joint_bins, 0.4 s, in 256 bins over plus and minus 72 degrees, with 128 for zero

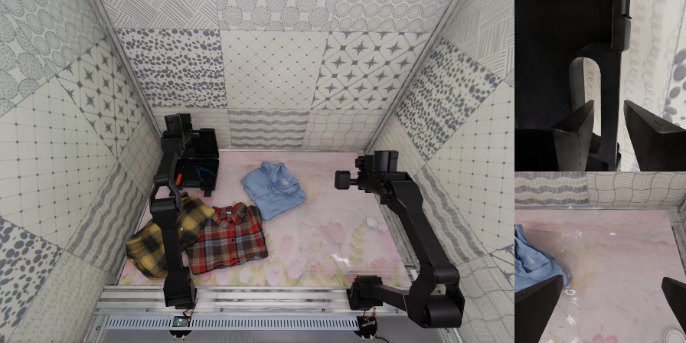R joints 1 71 73 -46 -1 1, 351 -295 269, 73 3 -68, 1 -100 -2, 86. L joints 8 133 123 -17 8 -86, 662 377 216, 90 0 -44, 44 -1 90, 25. Camera -115 61 868, 63 0 -78, 0 -100 1

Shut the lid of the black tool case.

128 128 128 128 128 128 255 128 120 121 116 127 130 54
